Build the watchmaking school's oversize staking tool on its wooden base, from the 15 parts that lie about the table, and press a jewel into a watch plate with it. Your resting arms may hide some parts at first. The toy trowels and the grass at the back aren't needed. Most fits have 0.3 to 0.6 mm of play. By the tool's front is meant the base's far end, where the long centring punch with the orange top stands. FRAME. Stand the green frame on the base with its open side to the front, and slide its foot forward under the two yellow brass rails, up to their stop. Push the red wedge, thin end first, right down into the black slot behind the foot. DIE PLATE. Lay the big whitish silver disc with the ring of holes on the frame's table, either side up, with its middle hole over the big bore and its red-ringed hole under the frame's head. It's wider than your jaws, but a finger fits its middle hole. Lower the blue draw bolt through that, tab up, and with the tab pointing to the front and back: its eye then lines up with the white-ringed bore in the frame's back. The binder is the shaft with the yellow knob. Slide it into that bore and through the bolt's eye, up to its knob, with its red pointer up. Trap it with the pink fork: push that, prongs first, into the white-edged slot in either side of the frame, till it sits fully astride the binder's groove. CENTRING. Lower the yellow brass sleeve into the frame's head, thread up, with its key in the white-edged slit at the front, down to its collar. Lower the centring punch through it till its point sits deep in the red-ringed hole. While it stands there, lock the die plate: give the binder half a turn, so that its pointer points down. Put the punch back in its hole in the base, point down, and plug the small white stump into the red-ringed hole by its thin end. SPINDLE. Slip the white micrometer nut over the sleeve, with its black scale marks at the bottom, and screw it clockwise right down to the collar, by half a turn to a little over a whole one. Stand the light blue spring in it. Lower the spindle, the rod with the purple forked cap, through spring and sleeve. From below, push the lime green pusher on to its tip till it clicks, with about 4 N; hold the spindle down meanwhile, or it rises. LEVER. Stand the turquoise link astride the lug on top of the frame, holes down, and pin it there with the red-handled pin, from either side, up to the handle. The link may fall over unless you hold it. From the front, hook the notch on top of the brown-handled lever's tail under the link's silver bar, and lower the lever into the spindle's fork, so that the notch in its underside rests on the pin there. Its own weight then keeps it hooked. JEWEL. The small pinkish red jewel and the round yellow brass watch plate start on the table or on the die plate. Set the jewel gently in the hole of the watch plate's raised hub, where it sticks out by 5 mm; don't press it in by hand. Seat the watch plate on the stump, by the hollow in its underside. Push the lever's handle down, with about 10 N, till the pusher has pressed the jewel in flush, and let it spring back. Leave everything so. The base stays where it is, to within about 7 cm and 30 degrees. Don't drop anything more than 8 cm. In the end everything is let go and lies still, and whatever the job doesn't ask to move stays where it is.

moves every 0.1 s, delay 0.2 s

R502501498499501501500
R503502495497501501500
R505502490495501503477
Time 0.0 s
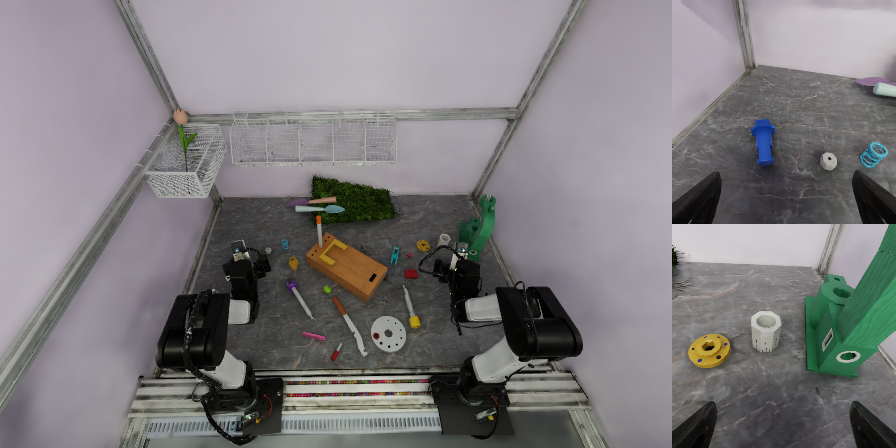C551 R597703376522542588597487482091 L423697379473529592596498529091

R506499487494500505477
R515492490494501508480
R520488495493501510491
R528481507494502510495
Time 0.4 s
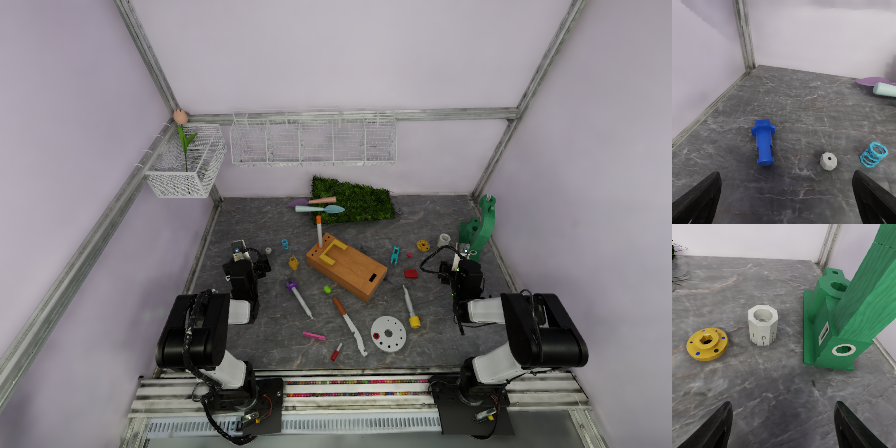C551 R601701373522547586598489481063 L423697379473529592596498529091

R532471520496502511500
R529472525498502509500
R522479523498501507500
R513491518497500506500
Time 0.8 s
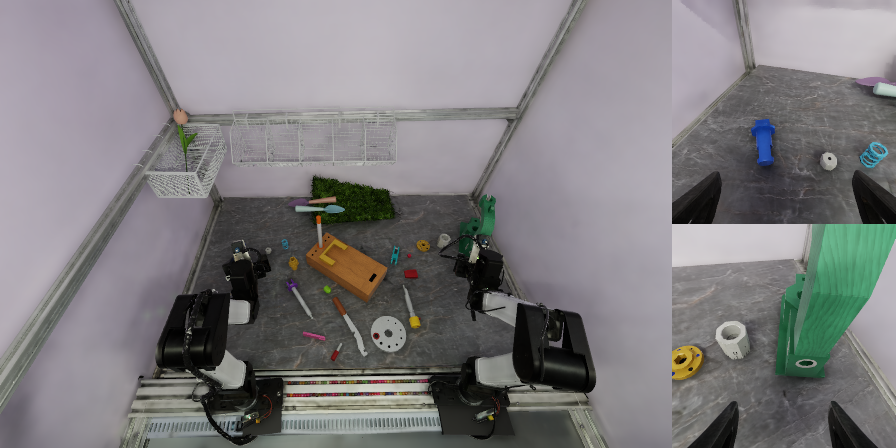C551 R612692379523549584597496476061 L423697379473529592596498529091

R510497515496500505500
R509495511498501504500
R513486516501502503500
R516479520503503502500
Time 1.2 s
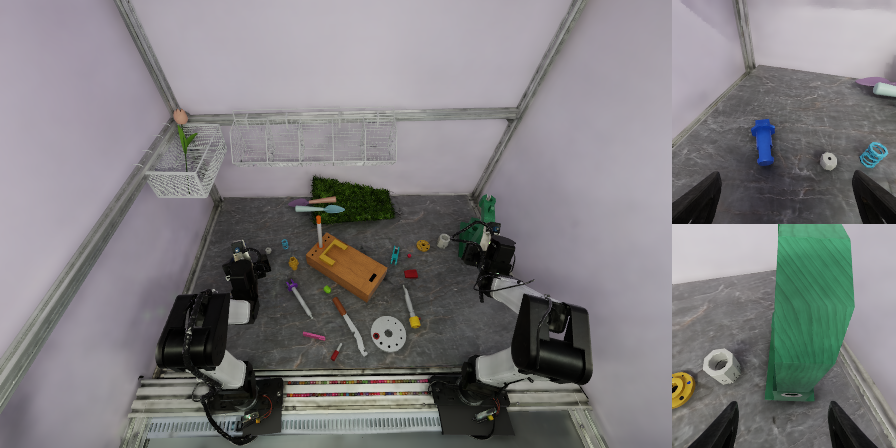C551 R616690384521552583597499476061 L423697379473529592596498529091

R513482518504502501500
R508488511503502501500
R503495505
R503495504
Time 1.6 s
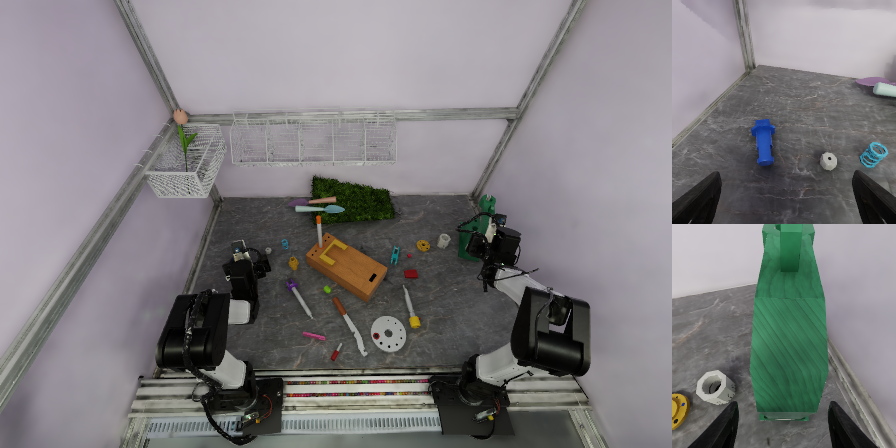C551 R619686388522551583597500474061 L423697379473529592596498529091

R503495504
R503495504
R503495504
R502496503
R501498501
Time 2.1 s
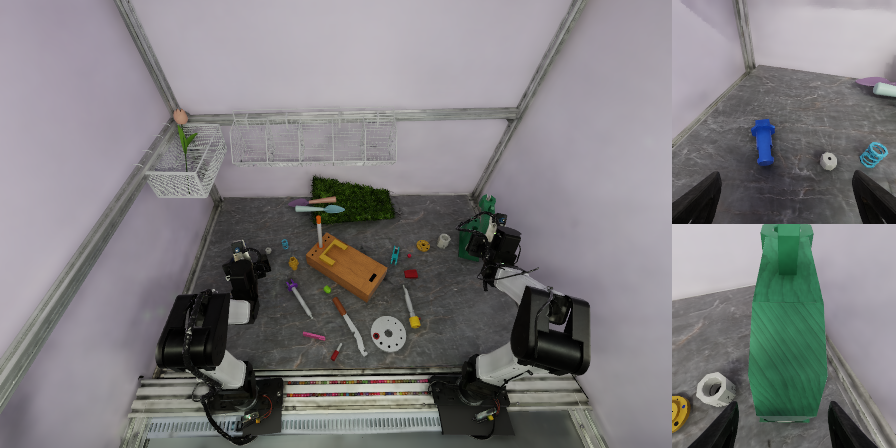C551 R619685389522550584597501474061 L423697379473529592596498529091

hold
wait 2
R503504503500500499500
R505508507500500498500
R505511511
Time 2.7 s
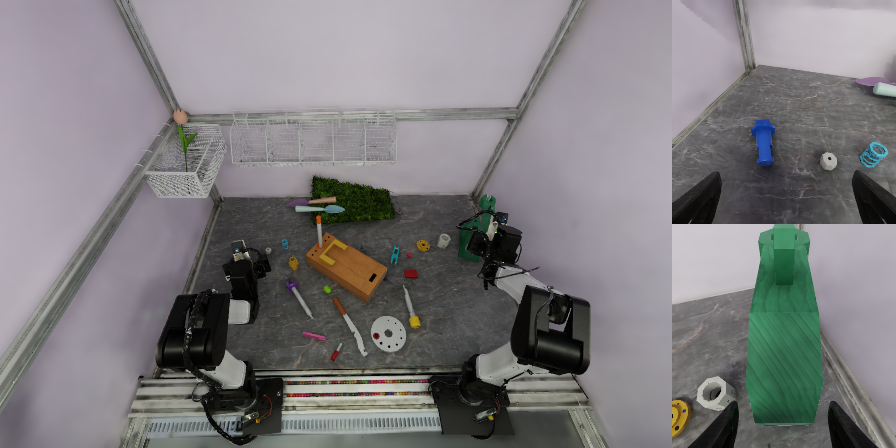C551 R619686389522551583596501473061 L423697379473529592596498529091

R505508513502500497500
R504500512503499497500
R504497511504499497500
R504496511504499497500
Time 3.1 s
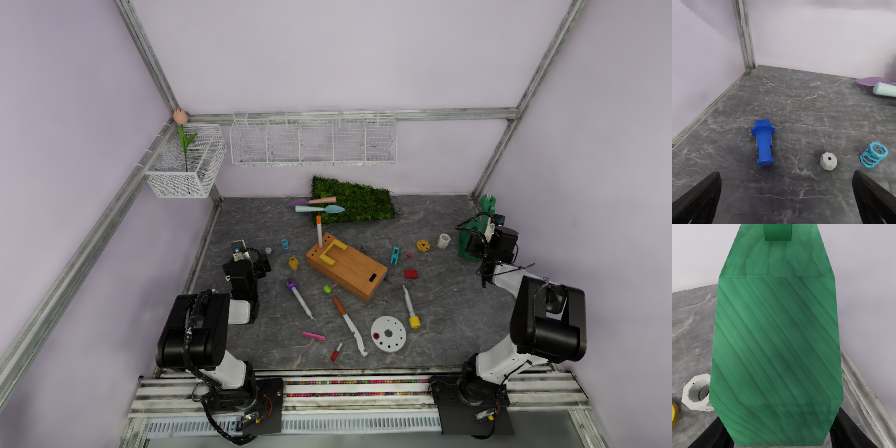C551 R620692391522554582596501473061 L423697379473529592596498529091

R503499510503500497500
R503501509502499497500
R502501508502499498500
R502500507502499498500
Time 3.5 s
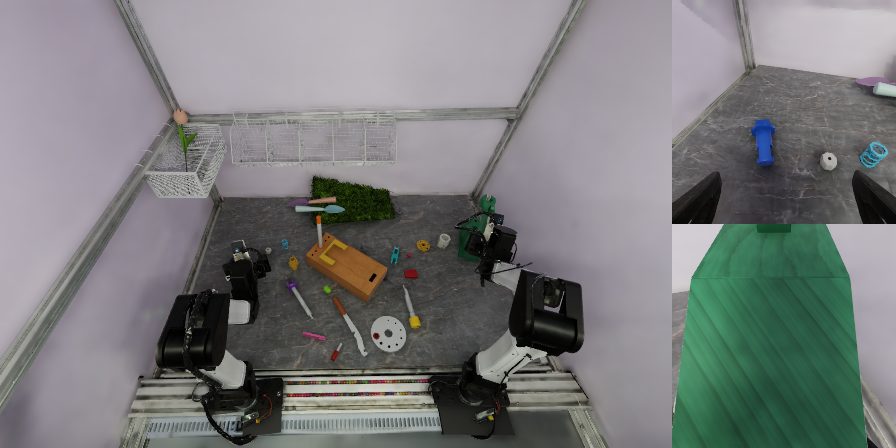C551 R621693393522553582596501473061 L423697379473529592596498529091

R502500506502499498500
R501498505502499498500
R501496504502499497500
R500494504503499497500
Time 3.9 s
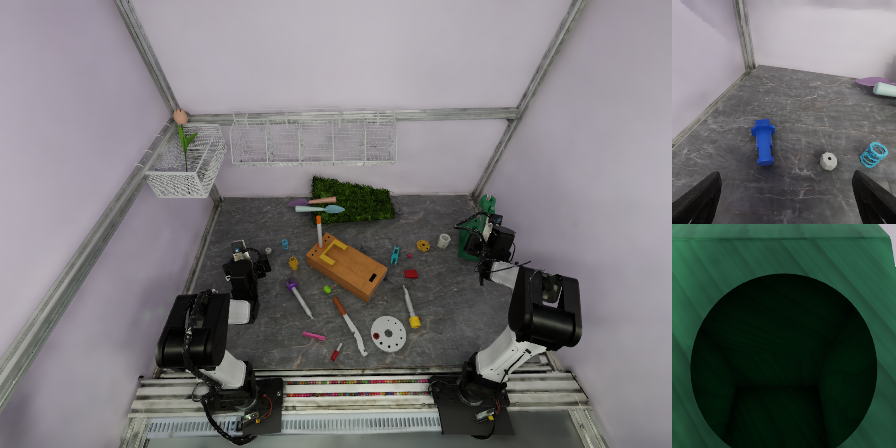C551 R622695394522554581596501473061 L423697379473529592596498529091

R500494504503499497500
R500494503502499497500
R500495503502499498500
R500497502
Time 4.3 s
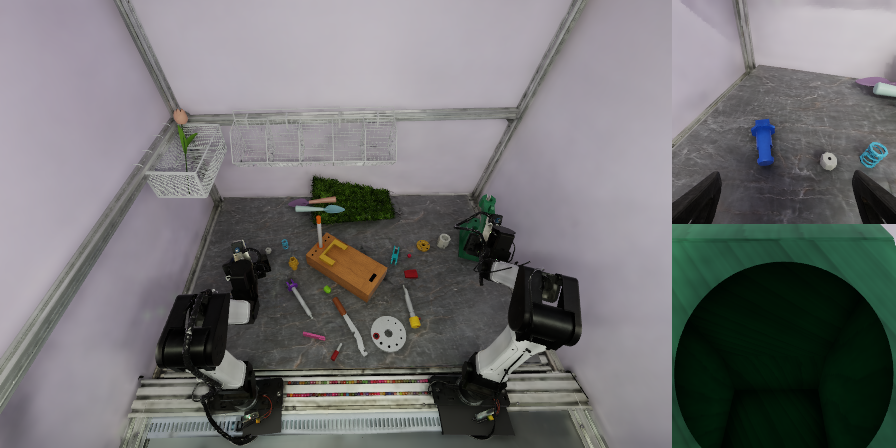C551 R622695394523553582596501473061 L423697379473529592596498529091

R500497502
R500498501
hold
hold
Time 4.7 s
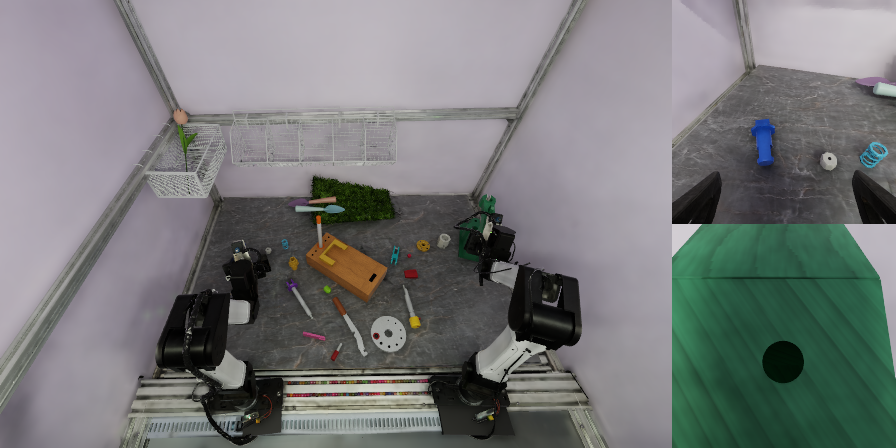C551 R622694395523551583596500473061 L423697379473529592596498529091

hold
R499501500500500500460
R499501500500500500460
R500501500500500500460
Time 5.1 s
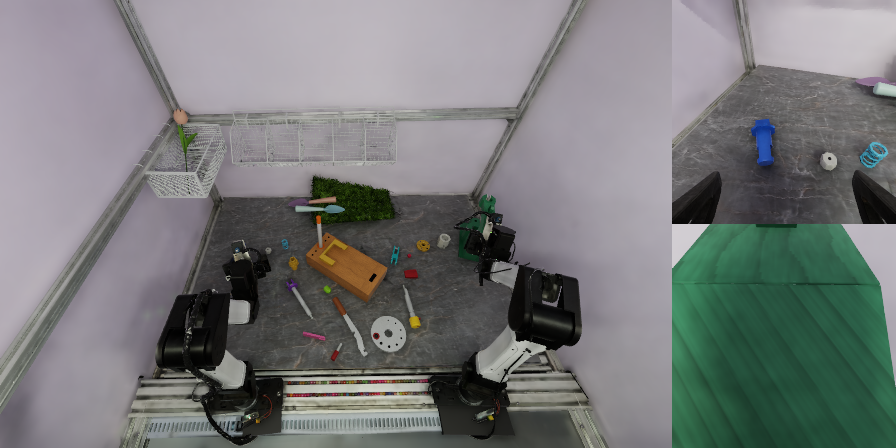C551 R622694395523551583596500474042 L423697379473529592596498529091

R501501499500501500467
R501501499500501500467
R500501500500500500467
hold
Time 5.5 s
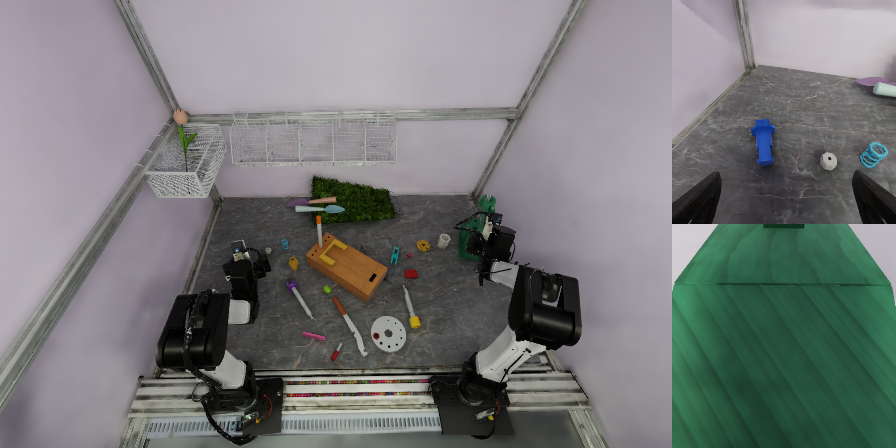C551 R622694395522551583597500474034 L423697379473529592596498529091

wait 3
R499501497498500501490
R498500495495500501490
R498489494495500502490
R497478494494500502490
R494466492494498502490
R490454492496495502490
R480441491499489501490
R471429493503484500490
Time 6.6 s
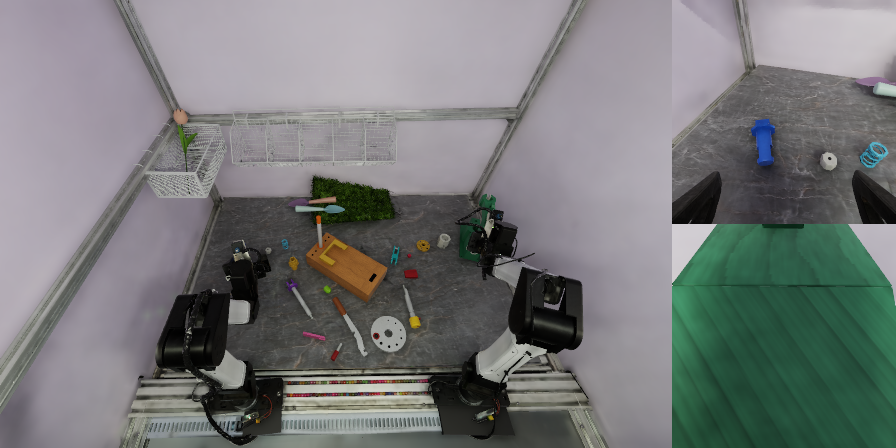C551 R621690393520560578597501475034 L423697379473529592596498529091

R475434498507485499490
R469424499512482498490
R476428506516486497490
R482430510518489497490
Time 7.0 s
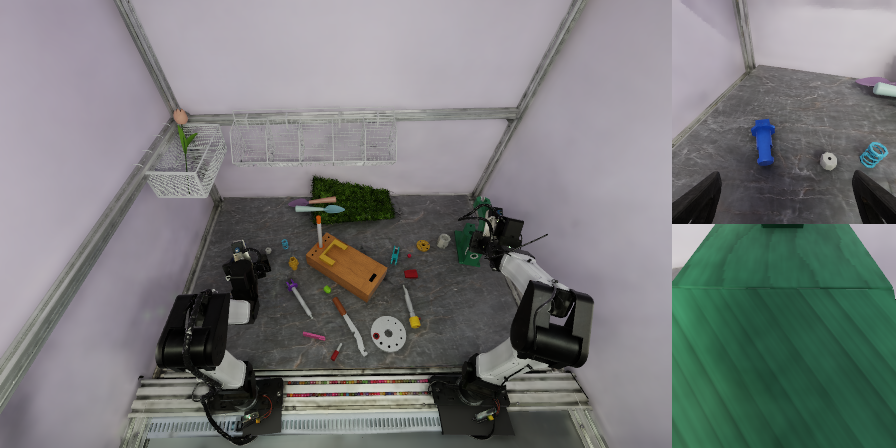C551 R614686387509569572599502485034 L423697379473529592596498529091

R475418510521485497490
R481419513522488496490
R484420514522489496490
R490424518523492495490
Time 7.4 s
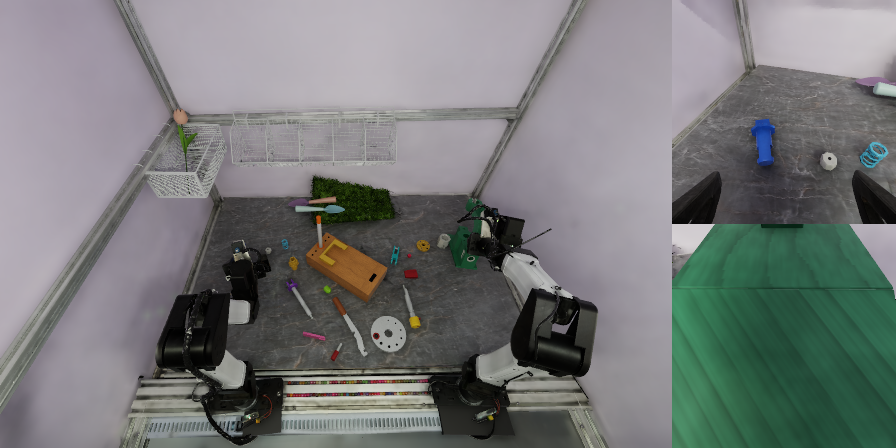C551 R609684384501571570600505494034 L423697379473529592596498529091

R495427520524494495490
R497428520524496495490
R497428520524496495490
R484427514524491496490
